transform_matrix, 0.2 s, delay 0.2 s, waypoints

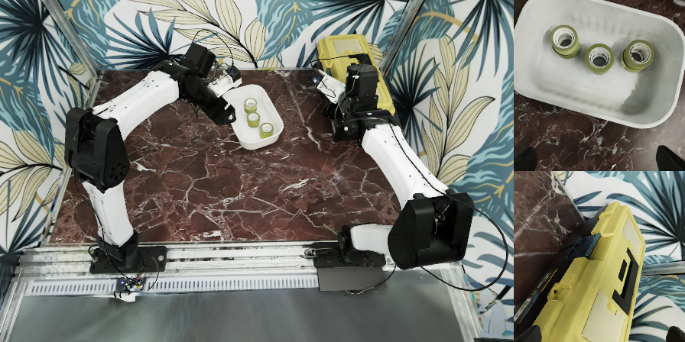R 395 -295 250, 87 -12 -48, 37 -49 79, 89. L 409 42 156, 30 -41 -86, -80 -60 1, 89. Camera -174 -34 842, 47 -2 -88, -3 -100 1
right matrix: 0.329 0.372 0.868 0.395 0.866 -0.485 -0.120 -0.295 0.377 0.791 -0.482 0.250; gripper: 0.089
left matrix: 0.514 -0.802 0.304 0.409 -0.686 -0.597 -0.415 0.042 0.514 0.005 -0.858 0.156; gripper: 0.089

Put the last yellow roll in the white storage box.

right matrix: 0.325 0.376 0.868 0.396 0.867 -0.484 -0.115 -0.294 0.377 0.790 -0.483 0.250; gripper: 0.090
left matrix: 0.506 -0.803 0.315 0.406 -0.685 -0.596 -0.420 0.046 0.525 -0.004 -0.851 0.165; gripper: 0.090
